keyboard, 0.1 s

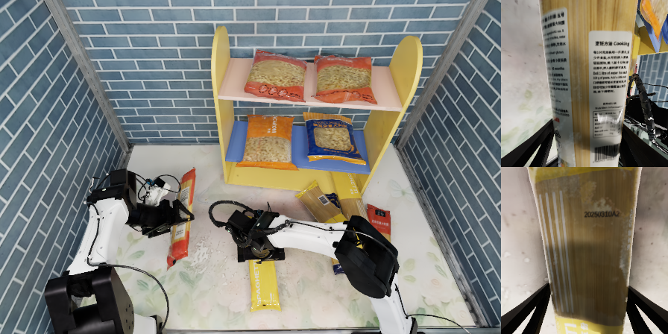R 26 868 370, 0 98 21, 100 -1 4, 91. L -202 717 399, 61 75 26, 77 -63 3, 79. Camera 882, 0 77 64, 100 1 0

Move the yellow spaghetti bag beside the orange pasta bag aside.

R> r1 s1 L> x11
